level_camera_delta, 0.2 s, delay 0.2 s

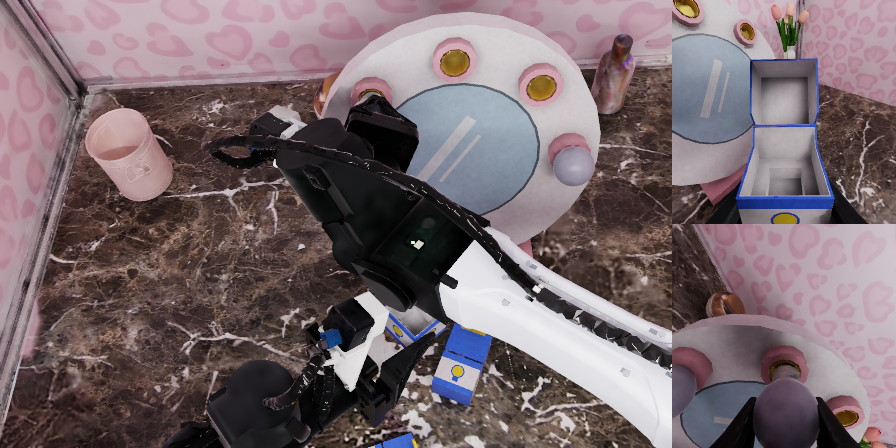R -42 589 437, 2 37 93, 39 -86 34, 41. L -18 680 249, 75 15 64, 65 -2 -76, 46. Camera 856, -12 87 47, 99 13 0

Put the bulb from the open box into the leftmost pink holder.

R500504506500499500494 L437521530495475502498
